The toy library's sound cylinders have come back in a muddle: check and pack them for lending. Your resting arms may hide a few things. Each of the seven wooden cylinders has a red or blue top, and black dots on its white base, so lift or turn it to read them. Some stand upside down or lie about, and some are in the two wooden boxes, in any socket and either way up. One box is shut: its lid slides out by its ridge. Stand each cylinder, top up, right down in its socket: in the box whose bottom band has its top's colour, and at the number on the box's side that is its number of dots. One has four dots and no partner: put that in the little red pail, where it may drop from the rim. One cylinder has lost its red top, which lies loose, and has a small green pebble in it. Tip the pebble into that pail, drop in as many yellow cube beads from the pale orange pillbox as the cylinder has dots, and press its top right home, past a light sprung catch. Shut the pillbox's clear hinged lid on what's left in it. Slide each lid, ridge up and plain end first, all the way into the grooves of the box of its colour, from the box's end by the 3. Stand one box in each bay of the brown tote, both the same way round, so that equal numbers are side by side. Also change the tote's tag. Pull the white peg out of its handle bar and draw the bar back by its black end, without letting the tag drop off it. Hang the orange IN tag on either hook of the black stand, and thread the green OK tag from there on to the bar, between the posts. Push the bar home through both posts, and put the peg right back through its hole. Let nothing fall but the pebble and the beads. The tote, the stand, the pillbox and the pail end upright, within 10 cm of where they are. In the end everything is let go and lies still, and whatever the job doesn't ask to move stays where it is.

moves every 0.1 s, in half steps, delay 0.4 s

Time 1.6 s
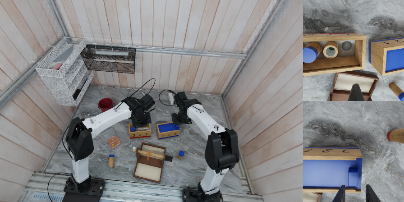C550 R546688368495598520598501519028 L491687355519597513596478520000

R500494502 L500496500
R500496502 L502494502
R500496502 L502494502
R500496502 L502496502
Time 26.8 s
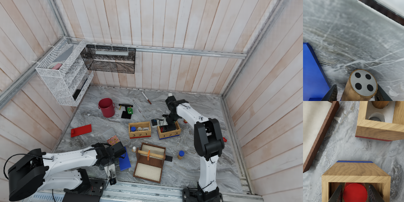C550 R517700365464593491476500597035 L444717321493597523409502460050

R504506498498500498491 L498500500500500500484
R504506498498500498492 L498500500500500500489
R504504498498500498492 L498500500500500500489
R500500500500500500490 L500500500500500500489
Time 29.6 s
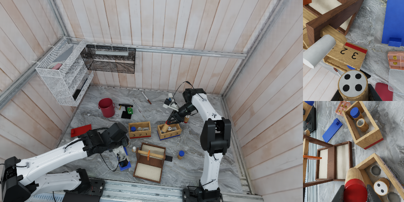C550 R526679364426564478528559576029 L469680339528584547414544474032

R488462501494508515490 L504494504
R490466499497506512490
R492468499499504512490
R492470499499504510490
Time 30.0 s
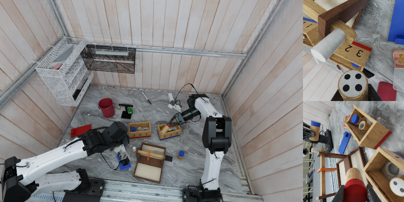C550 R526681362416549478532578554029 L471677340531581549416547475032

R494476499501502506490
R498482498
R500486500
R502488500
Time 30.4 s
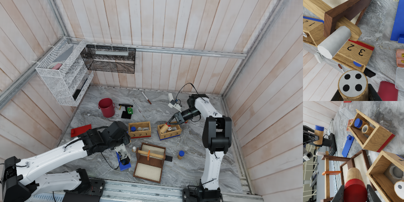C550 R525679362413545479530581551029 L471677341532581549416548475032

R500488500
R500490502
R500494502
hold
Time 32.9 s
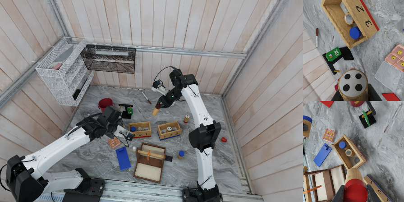C550 R507661382445583505551529581029 L453674361514583554473555421032

R477658563511524473490 L457488585488408445490
R487630548508518481490 L458492587490410445490
R495600543509512489490 L456492590492410445490
R498574534509508495490 L454494592491410443490
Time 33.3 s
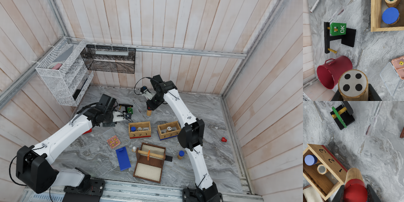C550 R498680392465592518564509576029 L443674373506585552525549416032

R495562531510506497490 L452496594493408442490
R495546529510506499490 L453500596495408442490
R497532527508506499490 L453504596495408442490
R497524523508506499490 L449510598498416448490
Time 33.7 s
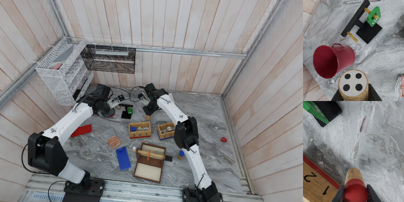C550 R497695394473594519568505573029 L433676386502587549570534437032

R498522520506504499490 L443516601499424452490
R498524518506504497490 L464512569500448466490
R500524516506504497490 L484504536501470478490
R502524514504504498490 L505494509501488488490
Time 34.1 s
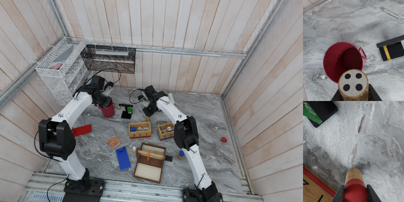C550 R497698395473594521569504573029 L425678400501588548597512477031

R501524508 L511488507503498492490
R501516506 L511488507503500494490
R500512502 L509490507504502496490
R500510498 L507492507
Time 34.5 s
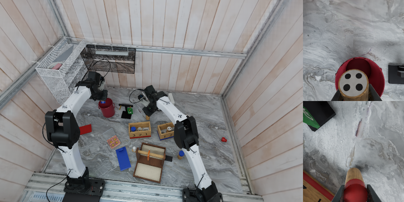C550 R497699397473593523569502572029 L419682407500589547600500501031

R502506498 L507492505
R500502498 L504496504
hold
hold
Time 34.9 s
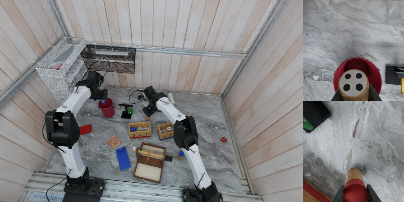C550 R497701398474593524570501571029 L420681408501588547600498501031

hold
hold
R500500498498500500520 L501524510506500499490
R500500498500500500520 L502548518510500499490
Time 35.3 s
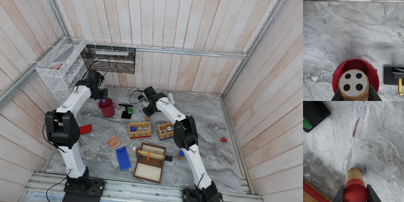C550 R497701398474593524570501571029 L421680408502588548600497501031

R500500498500500500514 L501582506504500500490
R500496500 L501602490496500500490
R515460486500500498500 L501572494
R527426473 L500540500
R555402435497498492500 L500516504502500500514
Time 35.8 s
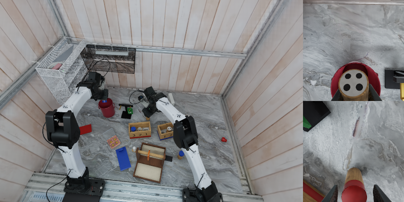C550 R497702398474594524570501571047 L421686409502587549600497500031

R578380405499496490500 L498510500502500500514
R595382376497494488500 L498512496498500500511
R604400371497494488500 L499514492
R610436369494494485500 L499490490
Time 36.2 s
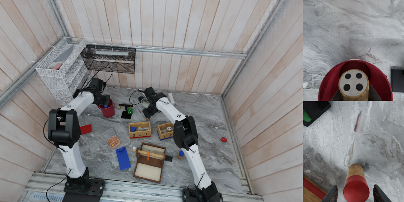C550 R499701394477595520570503571047 L421693409502587549600497500034

R613466364490494483500 L499464490
R611482365490494481500 L497462492
R609488365490494483500 L500464498
R606496367492496485500 L500478496
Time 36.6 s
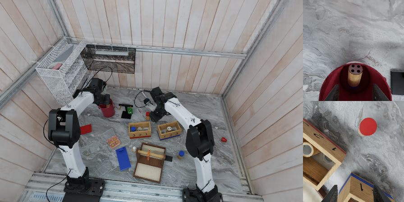C550 R513685373481597515569502572047 L421693409503587549600497500044

R606506369492496485500 L497486492
R602530370488498483500 L530470464496528504500
R598548372482500484500 L561456435495558511500
R569538414486500487500 L590460407493580513492
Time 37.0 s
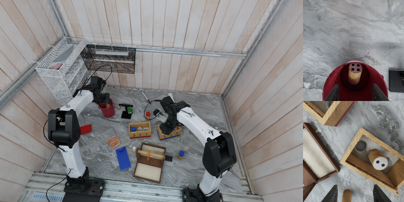C550 R529685351490599507568502573047 L421690409502588548600497500044

R539516455493498493500 L604474388491592513492
R515496490 L601500382489594513495
R509494495 L595520382485594512500
R507494495 L594526385487594510500
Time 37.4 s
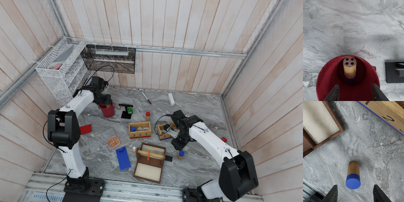C550 R544693331498600498570503572047 L427687403509589545598500481041

R507494495 L594522387491596507500
R507494493 L594518387494596503500
R505496493 L592514387496596500500
R505500493 L588518391494590499500
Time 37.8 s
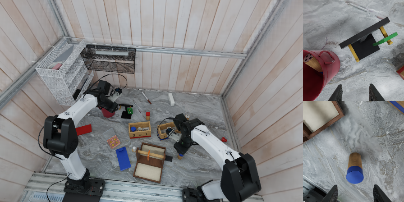C550 R545693330499600497569503572047 L444689388521592532579502439037

R504502496 L585522394492584499500
R502502496 L554516423494558499500
L523510451494534499500
L501508474494514499500
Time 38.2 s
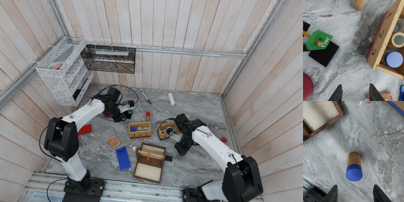C550 R545692330498600499568502573047 L459693373531594516543501410037

L492506483494506499500
L492506483492504499500
L492504485492502499500
L494502487494502499500
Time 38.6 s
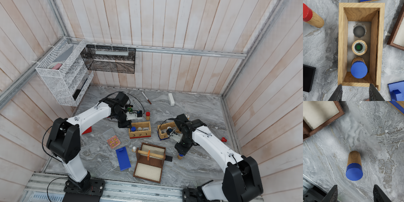C550 R546692330499600498568502573047 L468695366534594508520501402037

L497502488
L497502492
hold
L500494502
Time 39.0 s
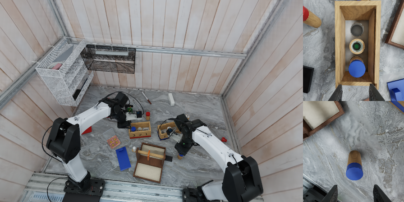C550 R546692329499600498568502573047 L467695365535594506519499402037

L500494502
L500494502
L500494502
L500496502
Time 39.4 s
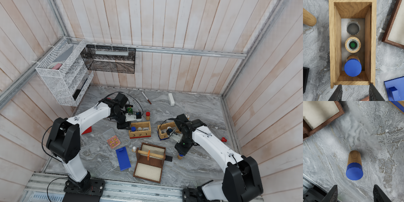C550 R546692329499600498568502573047 L467696364535594504518498402037

L502496502
L500496502
L500496502
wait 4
R502514500 L509512507
R502526498502500502500 L515526512502500500500
R505538493 L519540512
R507544491 L521556508
R504526500 L522570501494500503500
R499512508506500501500 L522570501494500505500
R497500510506500503500 L519558504
R499508508 L512542503
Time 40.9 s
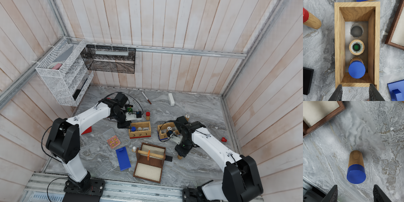C550 R547697327500600496568503573047 L468697366536593507518500402037

R499516506 L506532503
R500522504 L504528502
R500518502 L502530498496498504500
R500518504 L502530498494498505500
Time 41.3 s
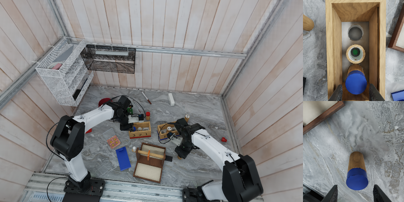C550 R547699328499600497569503573047 L471703366536593505517499402037

R500520504 L502530496494498505500
R500524502 L500524496496498504500
R502524502 L498516500
R500516504 L498506502
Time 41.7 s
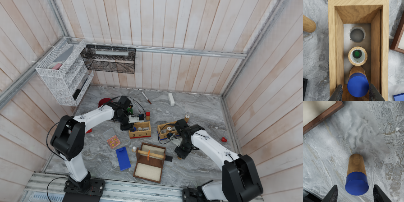C550 R547700328499600498569502573047 L471703366537593506518500402037

R500510504 L498506502
R500508504 L498506502
R502508502 L498504500
R502508500 L498504500
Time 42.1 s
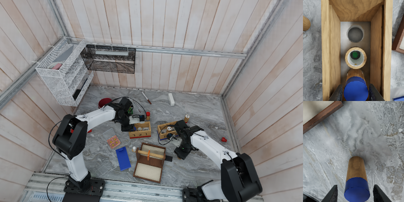C550 R547703328499600498569502573047 L471706365536593505518498402036

R502506500 L498504500
L498504500
hold
hold
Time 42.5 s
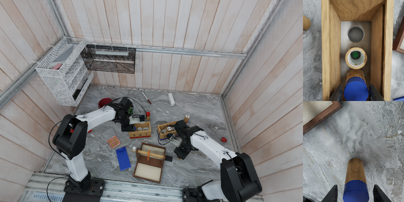C550 R547704328499600499569502572047 L471706366535593505519498402036

hold
hold
R500500498500500498472 L498504500500500502485
R500500498500500498472 L498504500500500502485
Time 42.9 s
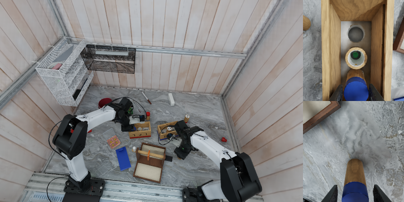C550 R547704328498600499569502573047 L471706366535593505519498402036

R500500498500500500485 L500500498498500500491
R500500498500500500492 L500500500498500500492
R500500498500500500492 L500500500498500500492
R500500500500500500491
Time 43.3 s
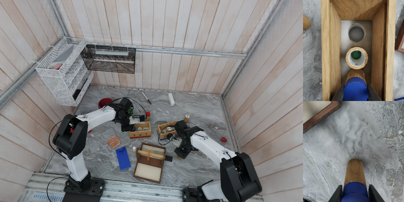C550 R547704328498600499569502573029 L471706366535594505519499402030

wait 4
R500500498 L500500498
hold
hold
R500474498 L492462487494500503490
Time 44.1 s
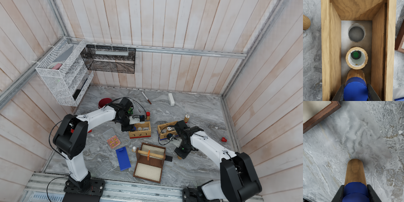C550 R547704328498600499569502573029 L471706366535594505519498402030

R500448498 L487424475491500505490
R500450500 L495382489498500500490
R497456506 L504354504507500495490
R470446522517514526490 L504382502509500493490
R444426537532524551490 L499416494507500493490
R424396553544530571490 L494452487
R416384562549528579490 L496464486
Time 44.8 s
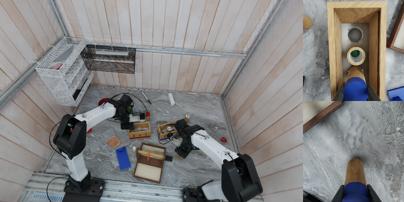C550 R547700328499600498569502573029 L471697366532595502519495402030

R412380560546522583490 L507432471484482480490
R410378561544516584490 L517400454463464462490
R418384554539508578490 L524402443444450454490
R427386551536504572490 L523420439432444451490
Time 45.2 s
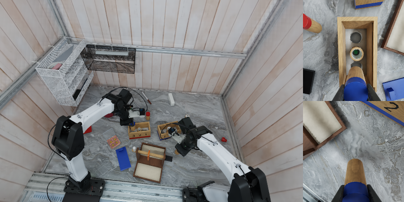C550 R541689332476596517576507565029 L471691365532595502519495402030

R446414538528500553490 L523462441423446456490
R463438526520498536490 L524490443419450461490
R476454519515498522490 L513534440416456473490
R483462514512498515490 L507568441415460481490
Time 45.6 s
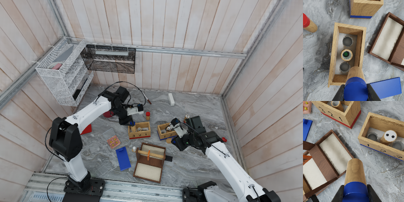C550 R531675338448578535576522562029 L473683359546588492536473411030

R487466514512498513490 L508554461438474487490
R487468514511498511490 L510524481466484488490
R491470511511498509490 L514486498490490485490
R493476509509498505490 L512478499496494486490
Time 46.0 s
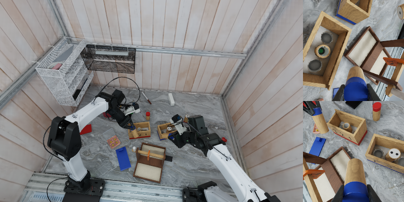C550 R528672340441571539573528562029 L474688348559576472550438440030

R496484504504500504490 L508480497497496488490
R498490504 L506482495497498488490
R500492504 L504484496499498490490
R500492504 L502486496499498494490
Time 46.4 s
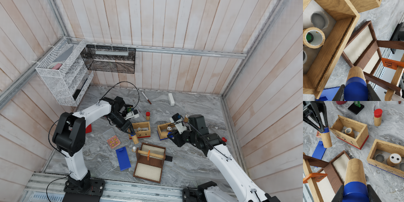C550 R527669341438567540572528564029 L474693345561571465554431452030

R500494502 L502490498
L502490500
L500496500
hold
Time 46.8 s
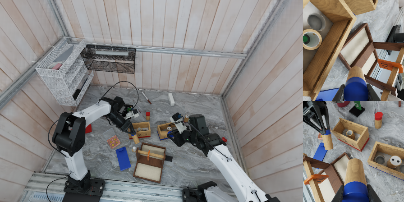C550 R527668342437566541571529564029 L475692345564568465552427455030

hold
hold
L505458509513504507490
L510414519526508513490
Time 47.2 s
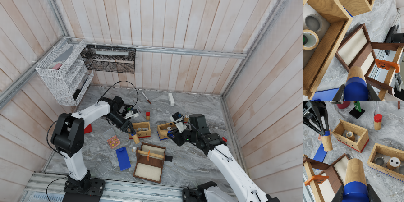C550 R527667342437566541571528564029 L476691345565567465551427454029

L530382551546512519490
L546372569561514523490
L567406589566512531490
L576444606566506535490
L586514619557500540490
L589564627553494542490
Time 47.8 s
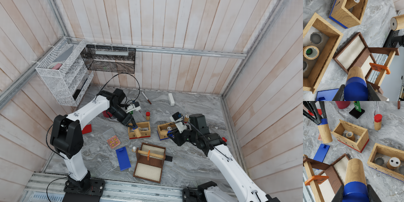C550 R527667342437566541571528564029 L481673353563574478549440437029

L580604620545490541490
L576618616542488535490
L564630601536488530490
L559634594533488526490
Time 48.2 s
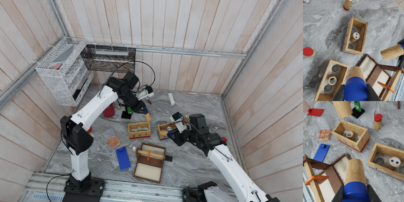C550 R527668342437566541571528564029 L496664369554584500549469419029

L545636575525490523490
L535638558518492520490
L521612544514494515490
L510590533511494511490
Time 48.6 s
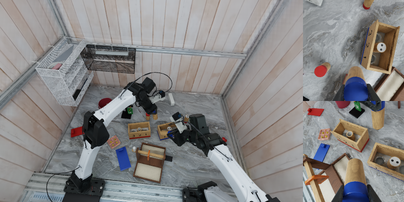C550 R527668342437566541571529564029 L506683380539591511554487417029

L507570527511496507490
L509560525511496505490
L509548523511496505490
L506538521509496505490
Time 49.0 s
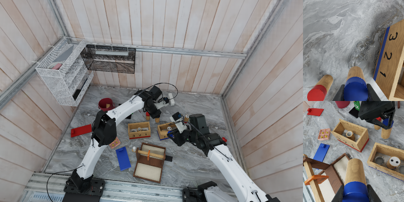C550 R527668342437566541572528564029 L509699384533593514556493417029

L506534519509496507490
L504532518507496507490
L502534516507496507490
L502534516507498507490
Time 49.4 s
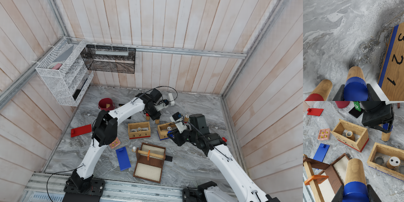C550 R527668342437566541572528564029 L509702385533593516556494417029

L503530512505498507490
L501522506
L500508504
L500494504
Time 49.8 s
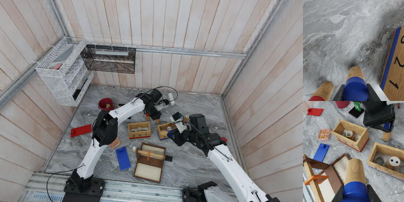C550 R527668342437566541572528564029 L510704387532593518557496418029

L502494504
L502494504
L502494504502500498520
L502494504502500498520
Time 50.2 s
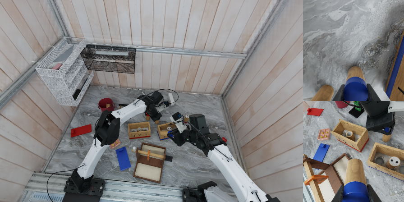C550 R527668342437566541572528564030 L509707387530594518557498418029

L502494502502500498514
L500496500
L498496498
L498496498
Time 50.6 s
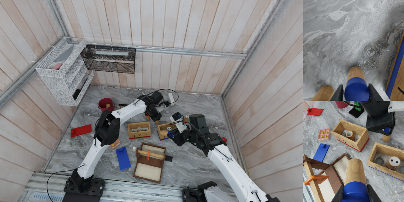C550 R527668342437566541572528564030 L510707387530593519557498418048

L498496498
L498498498
L485468490498500502500
L471438479
L474438481
L482440484
L460432470488468499500
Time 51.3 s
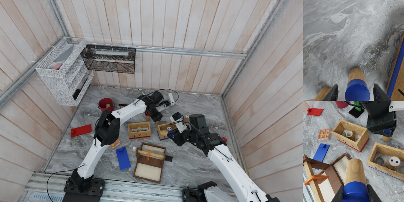C550 R527668342437566541572528564030 L510707387530593519557498418048

L434424453470434503500
L419424441462414504500
L413426441464406504500
L413444445467404508500
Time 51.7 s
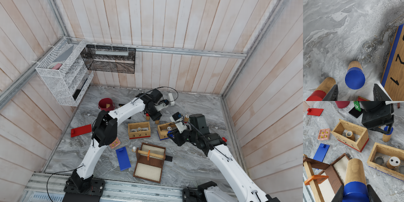C550 R527668342437566541572528564030 L508701385530594519559498419048

L409468446467402512500
L409498446466402516500
L412516448466404518500
L413538447468414524500
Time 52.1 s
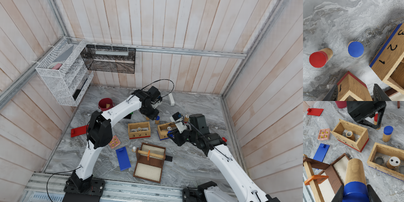C550 R527668342437566541572528564030 L498690376522596514586487451048

L415552447471424527500
L435536461480448522500
L457512477489468513500
L475490491497482506500
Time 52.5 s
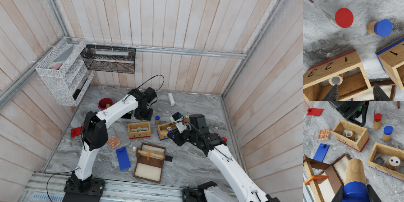C550 R527668342437566541572528564030 L489693367511599505599490495048

L479488494499490506500
L479488494499494506500
L479488494499496506500
L481488494
